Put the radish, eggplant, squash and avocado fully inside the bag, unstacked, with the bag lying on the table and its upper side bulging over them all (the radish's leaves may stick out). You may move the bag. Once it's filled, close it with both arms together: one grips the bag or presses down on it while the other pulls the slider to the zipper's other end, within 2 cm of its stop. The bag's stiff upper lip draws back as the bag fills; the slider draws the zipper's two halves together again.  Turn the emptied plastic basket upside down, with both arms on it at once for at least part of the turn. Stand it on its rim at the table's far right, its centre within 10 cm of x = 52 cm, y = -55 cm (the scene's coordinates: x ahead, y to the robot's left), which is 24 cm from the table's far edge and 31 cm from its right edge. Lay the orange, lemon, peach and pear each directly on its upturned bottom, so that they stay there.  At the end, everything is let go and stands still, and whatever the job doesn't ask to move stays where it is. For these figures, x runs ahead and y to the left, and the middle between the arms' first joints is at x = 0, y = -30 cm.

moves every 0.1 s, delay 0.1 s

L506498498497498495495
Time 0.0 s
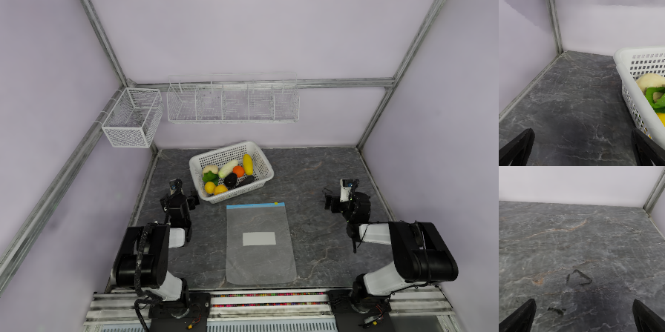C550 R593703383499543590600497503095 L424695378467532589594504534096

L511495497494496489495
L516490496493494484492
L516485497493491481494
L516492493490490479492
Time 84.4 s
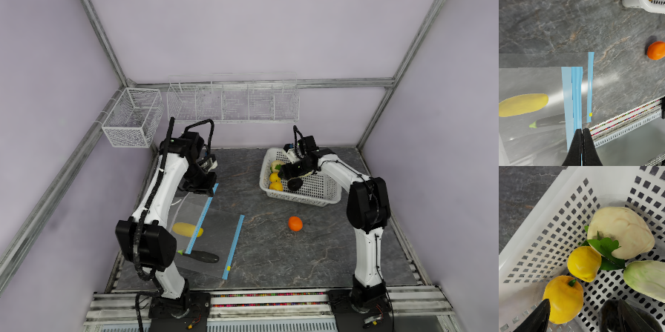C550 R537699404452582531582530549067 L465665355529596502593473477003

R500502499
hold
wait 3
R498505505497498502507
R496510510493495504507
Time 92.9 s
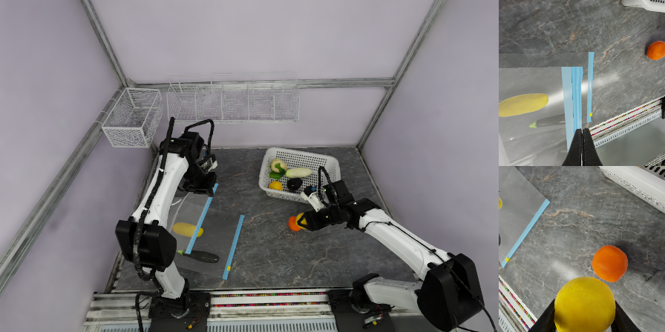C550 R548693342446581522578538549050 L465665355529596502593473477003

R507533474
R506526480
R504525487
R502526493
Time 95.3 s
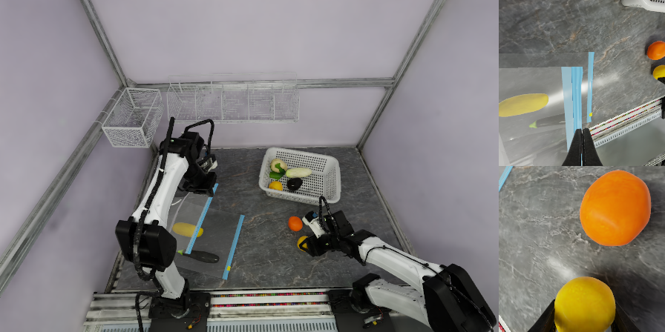C550 R552715330447582523579537549050 L465665355529596502593473477003

hold
hold
R500500499500500500517
R500500499500500500517
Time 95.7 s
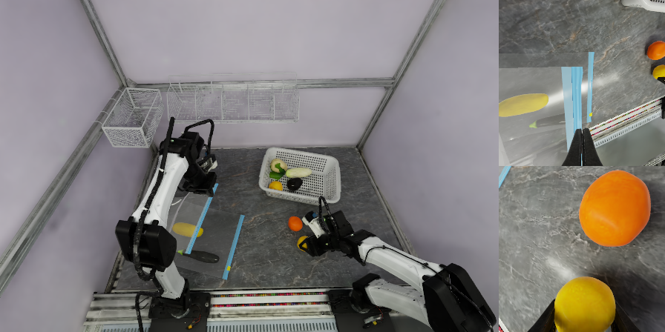C550 R552715330448582523579537549053 L465665355529596502593473477003

R500500499500500500510
hold
hold
hold
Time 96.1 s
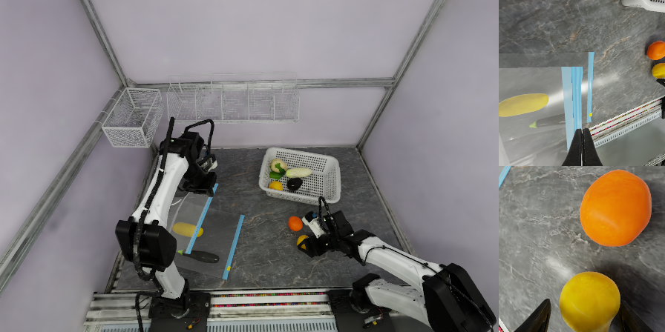C550 R552715330448582523579537549066 L465665355529596502593473477003

R506481497
R512461495
R516445508504497499500
R517438523507492498500
R514454529506488497500
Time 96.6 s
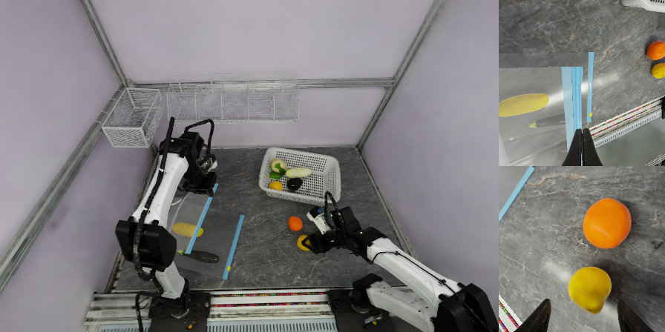C550 R555703332448580528580534550066 L465665355529596502593473477003

R510470527506485496500
R506480526506483496500
R503483518505485498500
R502477525508486500500
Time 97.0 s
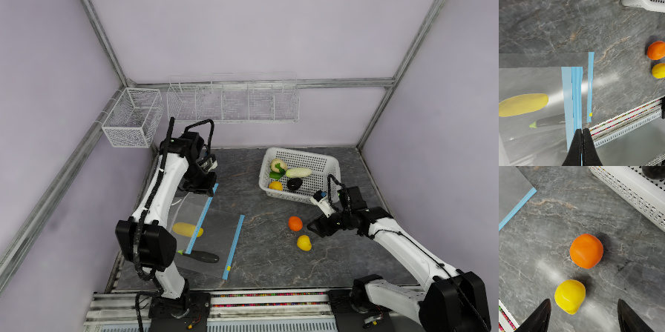C550 R559695343449581528576527559066 L465665355529596502593473477003

R502475529509486500500
R504473535511486500500
R502477527509488500500
R502479527509487500500
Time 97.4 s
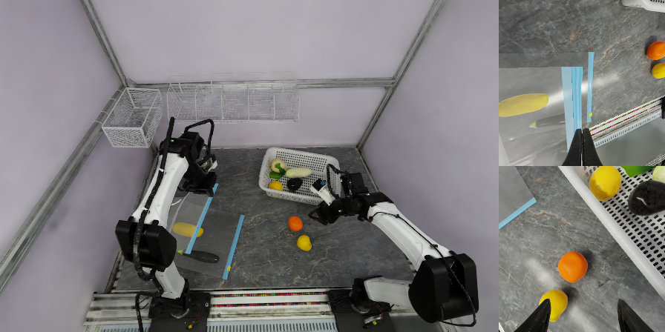C550 R560689354448580530570519569066 L465665355529596502593473477003

R503480530509486500500
R505479538510485500500
R503483528508488501500
R502487527509487500500
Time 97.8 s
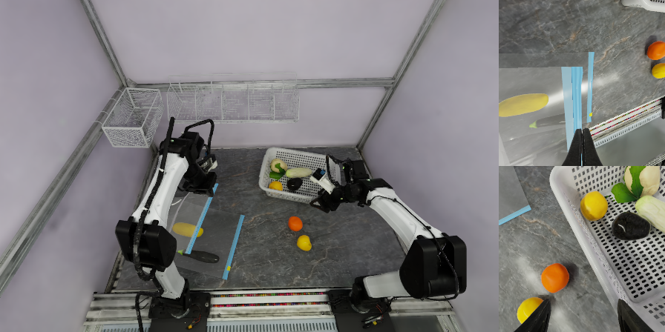C550 R562685365447578532562510578066 L465665355529596502593473477003

R502490530510486500500
R504491537511485500500
R506495541513485499500
R506498542514483499500
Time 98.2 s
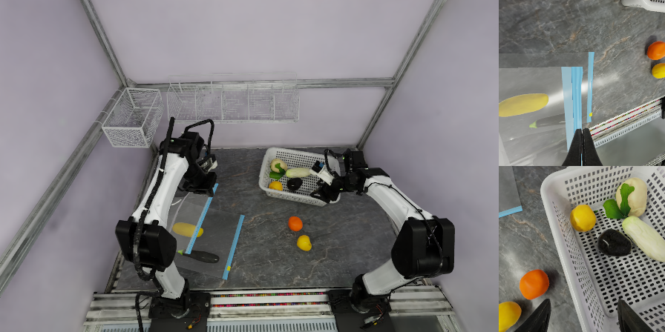C550 R564685377445577533552501586066 L465665355529596502593473477003

R504499540515484500500
R505502542515483500500
R505504542516483500500
R505503542516484499500
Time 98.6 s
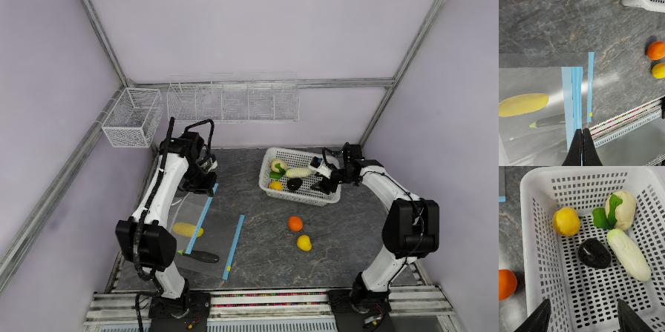C550 R566689389442574533539489591066 L465665355529596502593473477003

R505505542516484499500
R505505540516484499500
R505504539515484500500
R504502527511488501500
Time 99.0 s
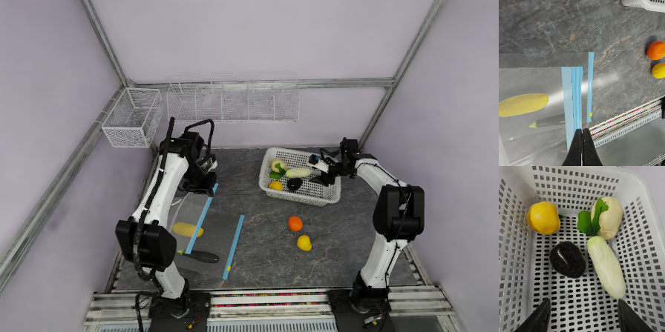C550 R567693402440572535525475594066 L465665355529596502593473477003

R503500522509489501500
R503499518508491502500
R503498519507491502500
R504502515505493502500
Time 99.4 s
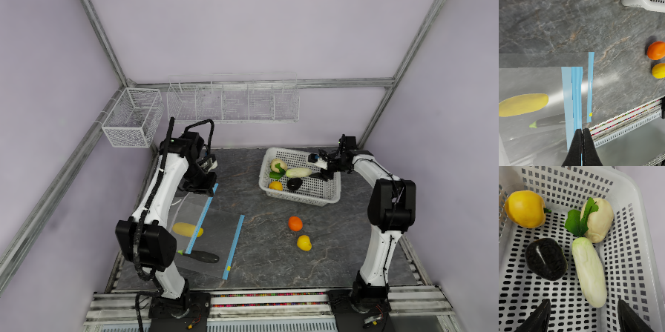C550 R568695409438570536517467593066 L465665355529596502593473477003

R504502513504494502500
R503501509502494503500
R503500509502495503500
R503500508502495503500
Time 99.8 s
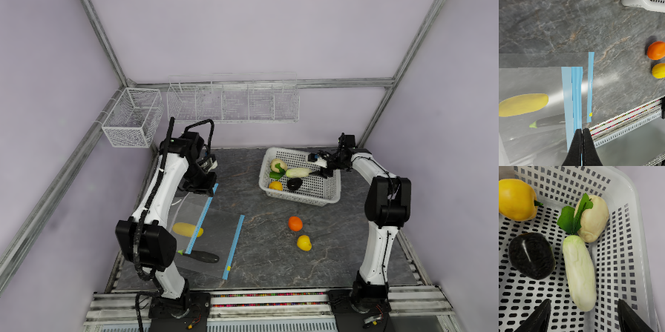C550 R568696414437568537512461591066 L465665355529596502593473477003

R503501506501495503500
R503501505500496503500
R502500502499497503500
R502499499499498504500
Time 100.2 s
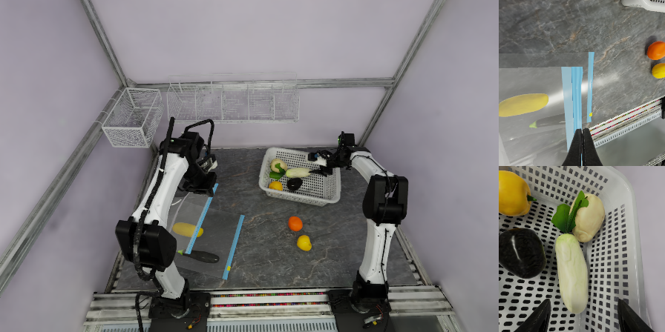C550 R569697416437568537509459591066 L465665355529596502593473477003

R502499498498498504500
R502499498498498504500
R502499498498499504500
R502499498498499503500
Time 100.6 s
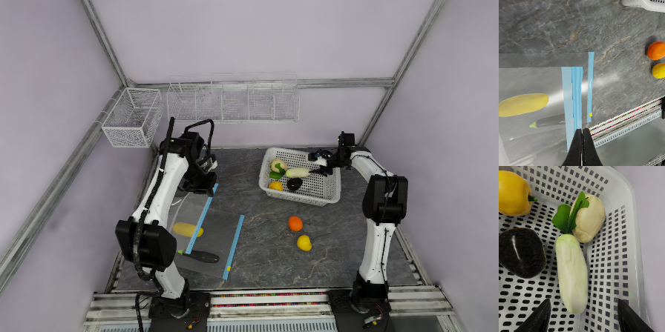C550 R569697416436567536508459591066 L465665355529596502593473477003

hold
hold
hold
hold
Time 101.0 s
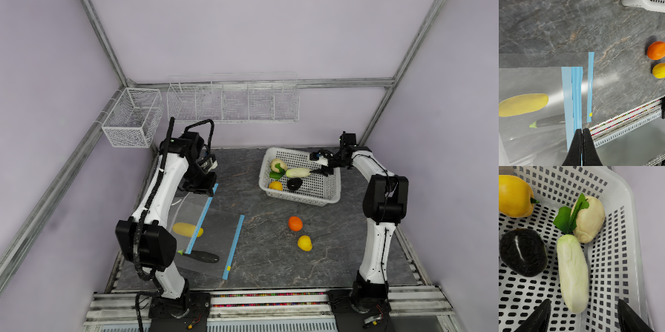C550 R569696416434566535509461591066 L465665355529596502593473477003

hold
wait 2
R496514504 L496500501500500500506
R491528507501500499500 L493501502
R489535509 L492501502
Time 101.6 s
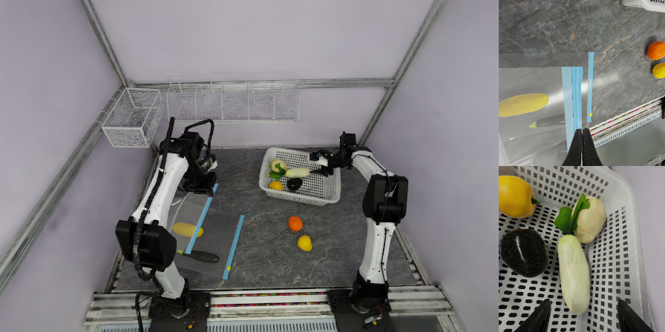C550 R569698417434566535509460591066 L464665355529596502593473477003

R487539508501500499500 L490501503
R484538507 L489502503
R485534507 L487502504
R486531507 L487502504
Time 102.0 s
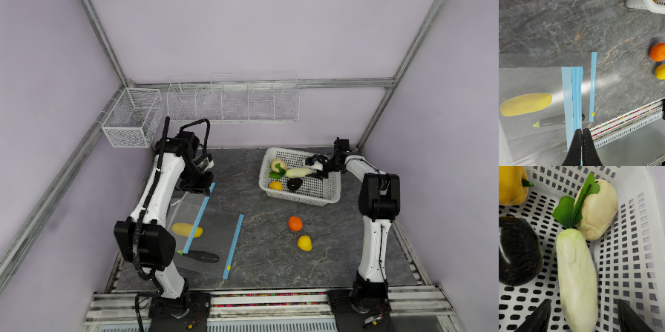C550 R565709419433566534507460591066 L461665356528596503594473478003

R492522505 L487502504
R495514503 L488501504
R496511502500502498495 L492500503
R494512502499502498495 L496500502
